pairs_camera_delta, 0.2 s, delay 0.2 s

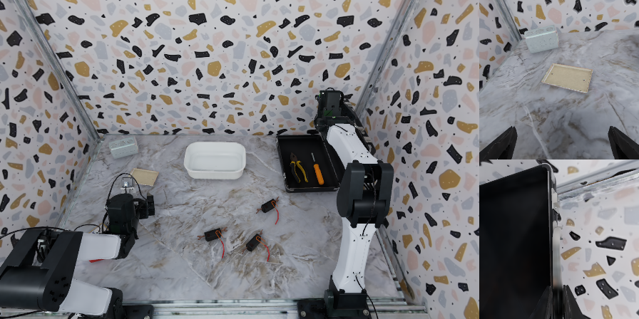R 393 -143 926, 73 -17 66, 48 -57 -67, 10. L -362 129 893, -24 -40 88, 97 -5 24, 94. Camera 855, 3 -66 -75

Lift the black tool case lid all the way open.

R: position x=+7 y=+13 z=-1 rotation rx=-2.5 ry=-0.7 rz=+0.7 grip=-1 | L: position x=+0 y=+0 z=+0
